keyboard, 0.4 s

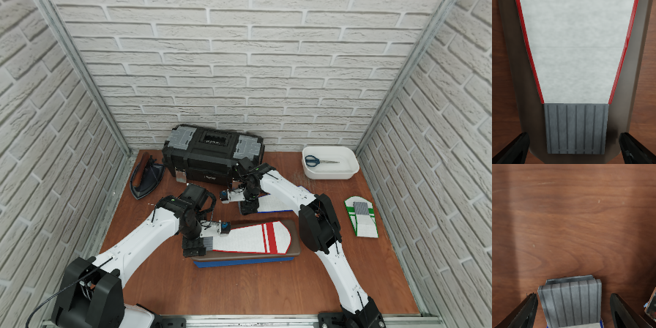R 9 837 460, -26 97 3, -11 -6 99, 72. L -132 764 284, 18 98 3, 9 2 -100, 82. Camera 864, 2 78 63, 100 -2 0

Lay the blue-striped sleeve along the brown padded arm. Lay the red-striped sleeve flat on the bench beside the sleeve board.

R> f1 L> a1 s1
